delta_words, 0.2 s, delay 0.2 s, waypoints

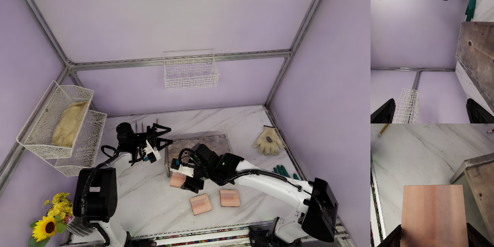R -12 705 274, -59 80 10, 19 1 98, 72. L -82 628 434, 99 0 12, 0 100 -2, 81. Camera 882, -1 78 63, 100 2 0

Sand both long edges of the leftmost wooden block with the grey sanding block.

R right 49 up 59 away 28 tipaway 1 ccw 4 tipleft 2 close 41 L right 25 down 7 near 24 cw 4 close 1
